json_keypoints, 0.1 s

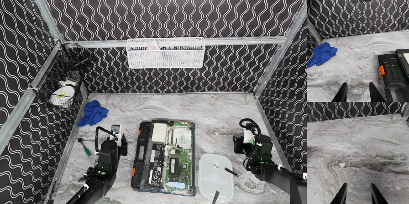R 371 -332 96, 85 3 -52, -3 -99 -11, 36. L 357 245 172, 94 -2 -35, -6 -99 -10, 36. Camera -67 60 902, 65 3 -76, -1 -100 -4
{"right": {"points": [269.1, -335.5, 158.9, 372.2, -304.1, 99.1, 370.4, -360.1, 93.2]}, "left": {"points": [244.7, 248.3, 214.3, 355.3, 217.5, 169.3, 358.8, 273.4, 175.0]}}

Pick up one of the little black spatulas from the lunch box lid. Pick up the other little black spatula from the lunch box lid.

{"right": {"points": [253.3, -343.2, 183.2, 343.9, -294.4, 115.6, 352.9, -349.0, 111.0]}, "left": {"points": [204.5, 198.5, 229.0, 306.3, 164.1, 168.9, 313.1, 219.0, 174.6]}}
